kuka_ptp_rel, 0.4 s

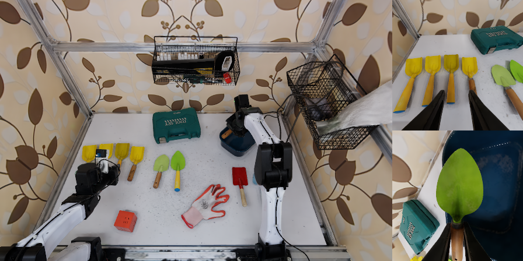R joints 6 128 112 -47 -2 56, 539 -238 102, 46 10 -88, -66 -62 -42, 21. L joints -1 60 21 7 2 1, 323 294 116, 86 -5 -51, -6 -100 0, 46. Camera -132 -63 889, 64 1 -76, 0 -100 -1

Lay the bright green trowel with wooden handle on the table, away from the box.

R: PTP_REL {A1 11.88, A2 -9.68, A3 -13.22, A4 -2.19, A5 1.42, A6 -9.52}
R: GRIP(0.0)
